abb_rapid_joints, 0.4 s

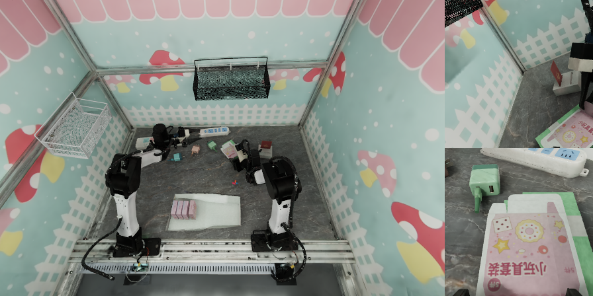R joints 11 108 39 42 -19 -9, 435 -164 51, 76 48 -43, 53 -85 -1, 63. L joints -15 123 78 46 64 31, 475 30 212, 21 -98 1, -83 -18 -53, 34. Camera -152 -93 922, 60 0 -80, -3 -100 -2
T_ROB_R: MoveAbsJ [11.0,108.3,39.0,42.4,-19.5,-8.7], vmax, fine, tool0;
T_ROB_R: g_MoveTo 62.8;
T_ROB_L: MoveAbsJ [-14.7,122.8,78.3,46.2,64.2,30.5], vmax, fine, tool0;
T_ROB_L: g_MoveTo 34.1;

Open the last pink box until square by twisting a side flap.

T_ROB_R: MoveAbsJ [11.0,106.1,39.5,39.7,-19.7,-8.7], vmax, fine, tool0;
T_ROB_R: g_MoveTo 57.7;
T_ROB_L: g_MoveTo 34.2;
